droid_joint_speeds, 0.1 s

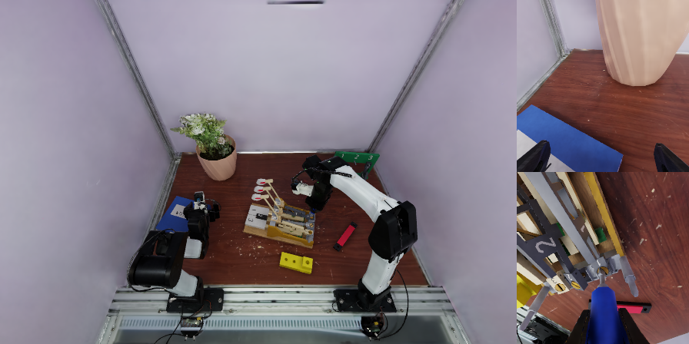R joints 27 105 96 -81 0 -27, 304 -153 145, -1 0 -100, 80 -61 -1, 23. L joints -3 87 13 58 -14 1, 358 325 95, 94 19 -28, 17 -98 -8, 86. Camera -123 67 884, 64 1 -77, 0 -100 -1

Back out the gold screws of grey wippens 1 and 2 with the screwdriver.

[0.00, -0.05, -0.06, 0.03, -0.02, -1.67, 0.86, 0.00, 0.00, 0.00, 0.00, 0.00, 0.00, 0.00]
